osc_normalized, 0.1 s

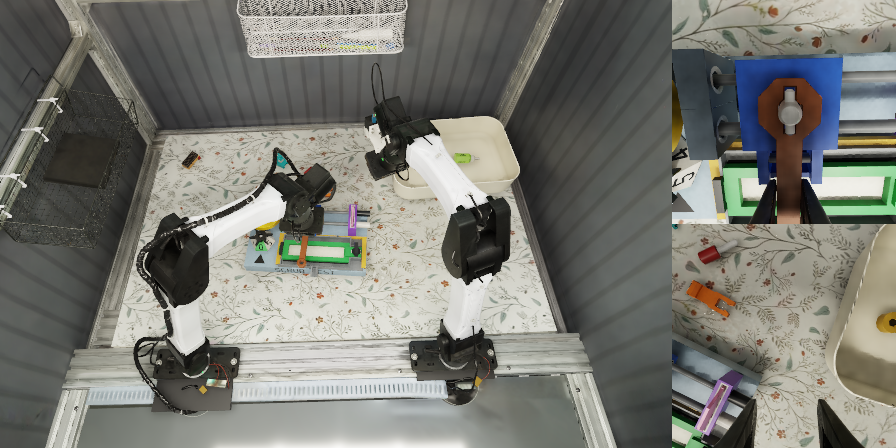R 431 -157 181, 40 15 -90, 38 -93 1, 43. L 309 39 98, 24 -3 -97, -11 -99 0, 14. Camera -182 -48 959, 50 1 -86, -3 -100 -3

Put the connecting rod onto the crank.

[0.000, 0.000, 0.000, 0.000, 0.000, 0.000, 0.07, 0.006, 0.021, -0.001, 0.000, 0.002, -0.108, 1.00]
